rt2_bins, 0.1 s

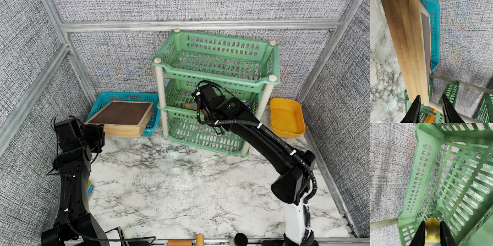R 453 -67 299, 79 -26 -55, -60 -17 -78, 18. L 377 394 251, 87 -7 -49, 49 -4 87, 26. Camera -127 70 893, 64 0 -77, -1 -100 -1

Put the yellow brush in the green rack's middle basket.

0 128 128 128 128 128 128 255 128 128 128 128 128 128 182
